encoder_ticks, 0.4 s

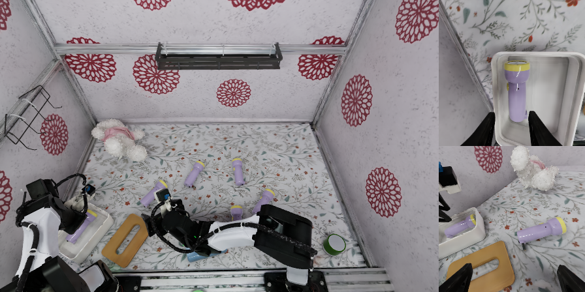R joints 72 105 55 27 23 26, 213 156 131, 64 69 -35, 64 -72 -25, 90. L joints 35 64 44 -50 2 64, 199 438 104, 31 18 -93, -44 -84 -31, 42. Camera -139 -42 887, 64 -2 -77, -3 -100 1
2872,3247,2677,2356,2313,2341,90,2448,2774,2553,1479,2066,2771,42

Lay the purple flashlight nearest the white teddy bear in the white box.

2872,3247,2677,2356,2313,2341,90,2097,2924,2662,1402,2051,2466,56
